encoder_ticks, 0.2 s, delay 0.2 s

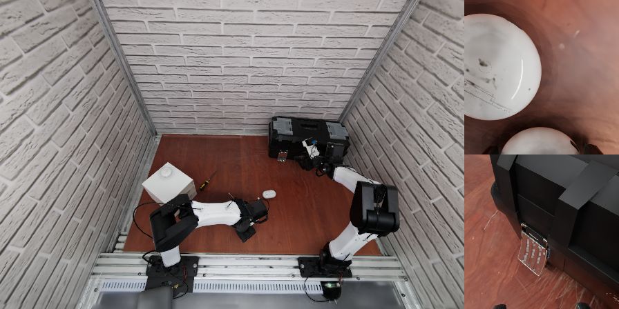R joints -8 98 61 0 -36 -24, 468 -275 138, 71 48 -52, 55 -83 -2, 43. L joints -64 100 59 -43 -2 -10, 138 23 18, 6 -8 -99, -81 -58 0, 54. Camera -121 81 877, 63 -1 -78, 0 -100 2
1957,3168,2741,2046,1638,1780,43,1323,3181,2717,1555,2027,1937,54

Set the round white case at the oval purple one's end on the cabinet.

1957,3168,2741,2046,1638,1780,44,1324,3175,2722,1544,2027,1938,6
